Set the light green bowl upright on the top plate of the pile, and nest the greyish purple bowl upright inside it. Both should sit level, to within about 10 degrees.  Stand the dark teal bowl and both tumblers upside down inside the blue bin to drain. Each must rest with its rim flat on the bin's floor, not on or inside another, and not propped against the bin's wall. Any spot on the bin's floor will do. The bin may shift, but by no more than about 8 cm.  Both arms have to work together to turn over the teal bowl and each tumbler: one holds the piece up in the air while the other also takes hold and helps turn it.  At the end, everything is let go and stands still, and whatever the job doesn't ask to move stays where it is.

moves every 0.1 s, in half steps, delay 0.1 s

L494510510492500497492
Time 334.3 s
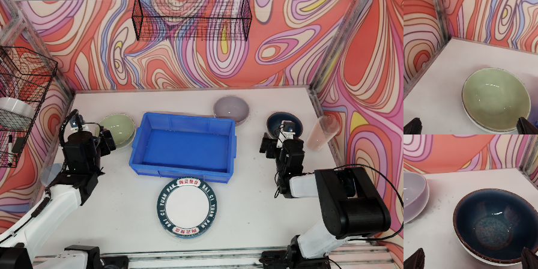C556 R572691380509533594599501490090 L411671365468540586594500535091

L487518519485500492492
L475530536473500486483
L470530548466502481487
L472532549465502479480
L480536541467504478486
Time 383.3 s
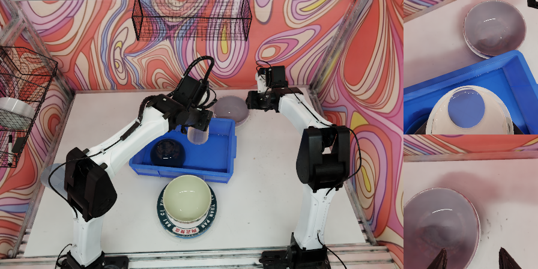C556 R550687416479577561598516512047 L500672381525580554590500457064

R496568538507500488500 L511522499514502482490
R495552536510500493500 L513506505514502482490
R494542534509500496500 L511500504512502483490
R493528528510500497500 L511488504511502486490
R495518522508500498500 L505494497506502488490
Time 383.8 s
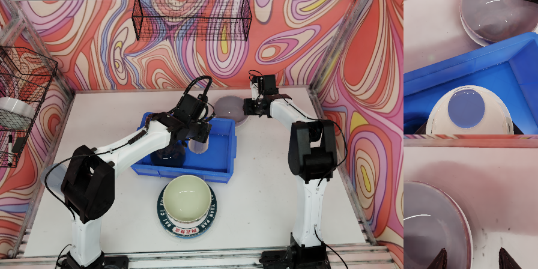C556 R550701420484579560599510513047 L500685381528578556590498457064

R493502519508500498483 L501496493503502492490
R494494514508500498483 L499500489499502494490
R494492512508500498460 L497502488
R496494511506500499469 L496504487
R500496509506502499488 L495504485496502497524
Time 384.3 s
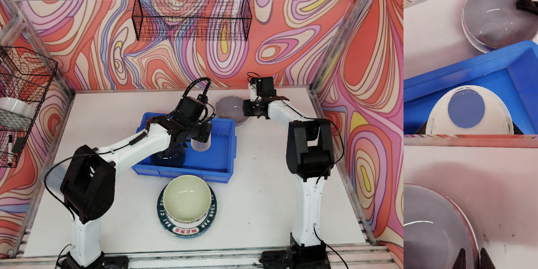C556 R550703422484578561599509514010 L502685382530575559591497458064

R497496508504502500493 L495504485496502497524
R499496507504502500493 L494504483496502500521
R499496507504502500493 L494500483
R496496506 L494498483
R496496506 L495498485
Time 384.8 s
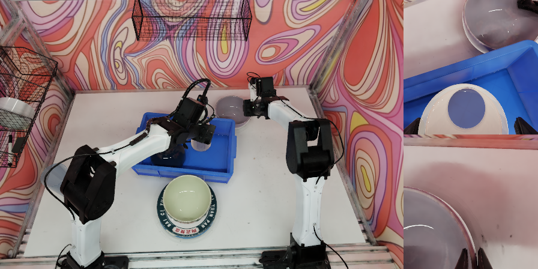C556 R550703422485578561599508514008 L501686382530575559591497458086

R497496504 L496496487
L496494491
R498492514 L490480483
R497484526 L486466476
R498452547 L474442459
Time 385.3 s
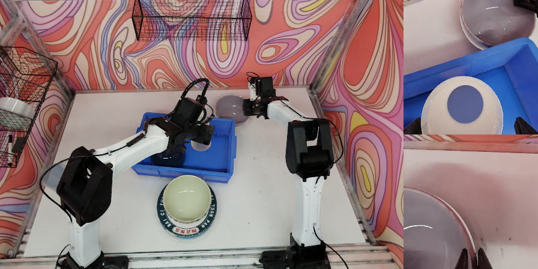C556 R550703424486577563599508513008 L501684380531575558590496457086

R499424558 L466424448498496501500
R506396535 L449442445501490502500
R512378507 L437470448500482504500
R517376481 L427500455500476509500
R513396476 L442514472500478509500
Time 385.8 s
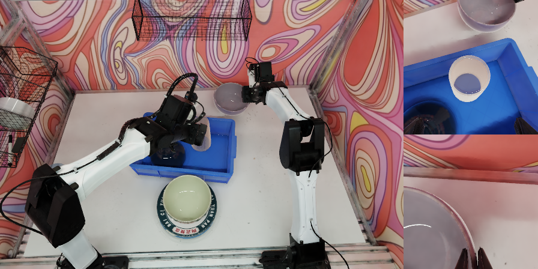C556 R549694433486577562599507513008 L493669370532573561591494460086

R517380474502496504493 L440518478503474510500
R518362473506496504493 L432516479506470508500
R521342470509496505493 L422516475508466507500
R515350475512496506493 L444506489509472505500
R509364478513494505493 L466496503510480502500
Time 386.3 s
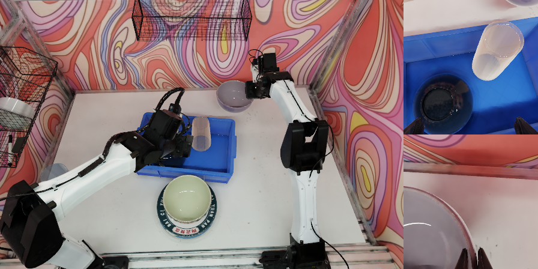C556 R552687430488581558599506512008 L481673361519575564596498473086

R503360461512494506493 L459500502512476503500
R500352445512492506493 L441510488512472506500
R501358451512492507493 L448508489509476505500
R500344445517492507493 L445500491512472503500
R497368453515492508493 L460498499511478504500
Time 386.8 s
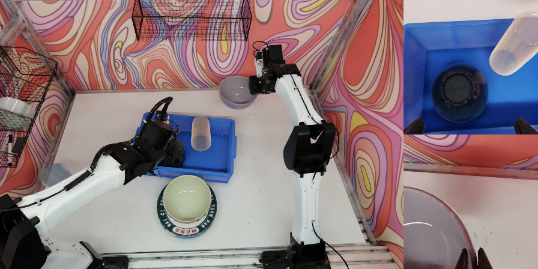C556 R553676425488581558599506513008 L472673357511572568599499485086

R494390432510492506493 L442510490510472506500
R487404413507490505493 L433508486510468506500
R484410397507490505493 L420512476511464508500
R485406423512492507493 L435506485510470506500
R476404427517490507493 L432508484511470508500
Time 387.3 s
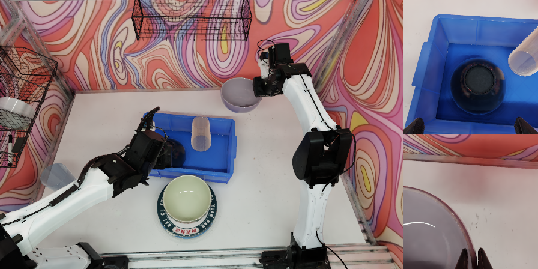C556 R553669413487582555599506514008 L462674352501569572600499499086

R471416425519490507493 L426512480509468509500
R469432408514490506493 L412518474509464509500
R473434426514490506493 L428510484507468510500
R472430433517492507493 L424510481507466510500
R472434432517492507493 L418514477506464513500
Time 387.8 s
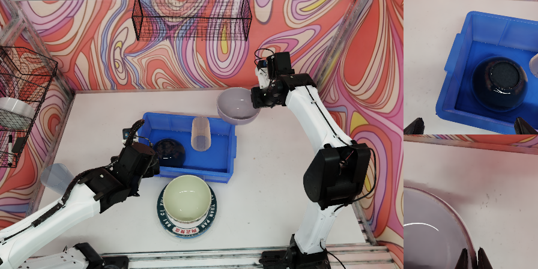C556 R548665398484582555598506519008 L452675347491565576599498513086

R466444416514490506493 L402522467504460513500
R471444430512492507493 L417516475502466514500
R468446433515492508493 L417516475502466514500
R468450433513494509493 L415518470502466514500
R463460418511492508493 L402522463502462514500
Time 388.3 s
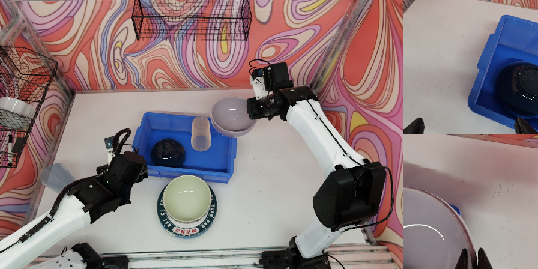C556 R542664385480581555597506525008 L440676342478561576596498529086

R468456433511494508493 L418516468502468514500
R467456436511492508493 L419514470502466514500
R465460437511492508493 L415516466502466517500
R457470425508490507493 L403518460502462517500
R465468437508492507493 L419514466500468518500
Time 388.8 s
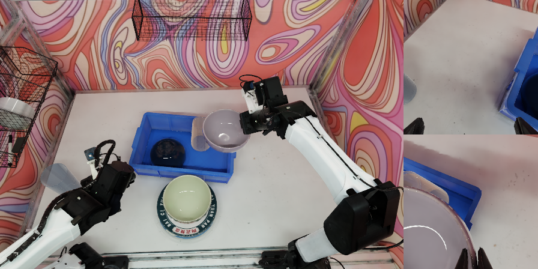C556 R535664371476581554594506532008 L427678336465558574589496545086

R463468438508492507493 L421512465499468516500
R463470438508494507493 L417514462497466517500
R457476425505492506493 L405518455498462519500
R464472439506492508493 L422514462497470517500
R468474442506494508493 L430514465497474517500
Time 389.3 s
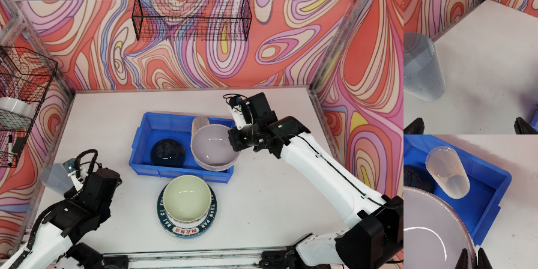C556 R524664358472581551591506541008 L414680329452554568579494561086

R468478438503494507493 L435512467494474516500
R463482427503494507493 L430512465494472516500
R466478439503494507493 L442508472493478517500
R471478439503494507493 L453508476493484517500
R471480439503494507493 L465508482490488516500
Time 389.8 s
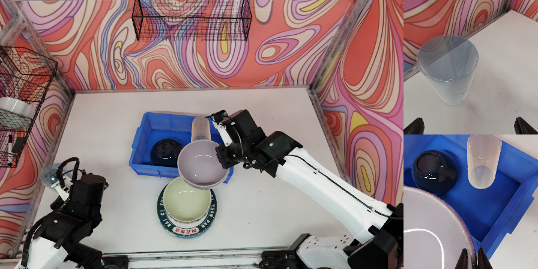C556 R515665346467581548587506550008 L404681324442551563570491571086

R467484431501494506493 L465506483492488515500
R471482440502494508493 L470504488491488513500
R478482450502498508493 L475502490493490512500
R487482460501500506493 L481502493493492512500
R489480463503500505493 L484502494493494512500
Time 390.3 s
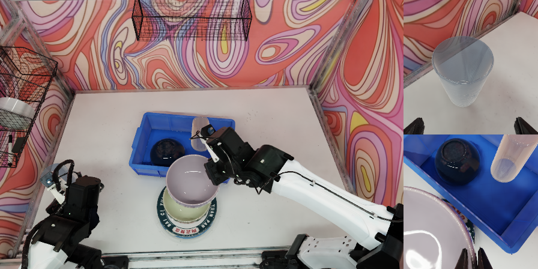C556 R506667335463582545583506556008 L401682322439551561567493574086

R491478467502500508493 L484502494492494511500
R495480471501502506493 L484500494492494511500
R500480478501502506493 L485500496492494511500
R501480479503502505493 L489500496494496510500
R502480481503502505493 L492500497495496507500
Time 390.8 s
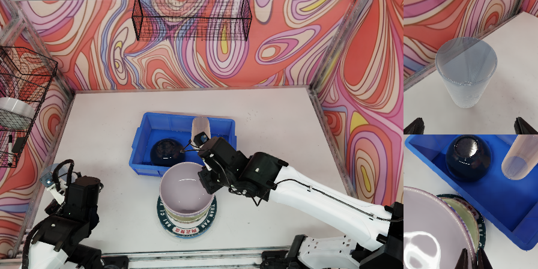C556 R502667329462581544581507558008 L399682322437550559567496574086

R502482481503502505493 L495498498
R503482483
R505482487501502506493
R509480491501502506493
R511480495503502505493
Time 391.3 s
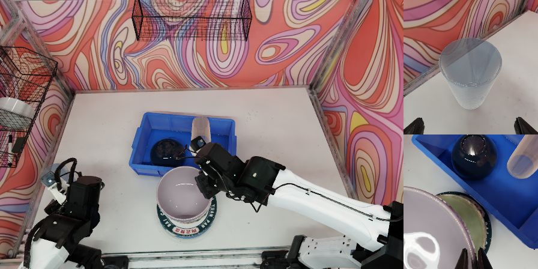C556 R500667327461581543580507559008 L399682322435550557566499576086

R511480495503502505493
R511480495503502505493
R511478495503502505493
R509480496503502505493
R505486497
R502496499
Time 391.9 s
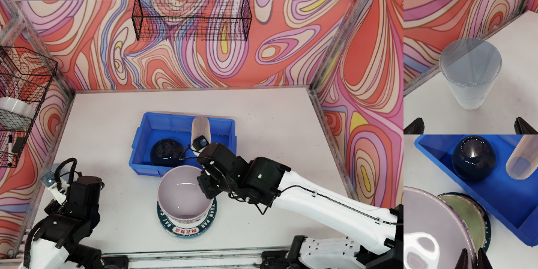C556 R502665326460580544580508559008 L399682322435550557566499576086

R500500500
hold
hold
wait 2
R497512512 L492508511
R496524524 L484514519
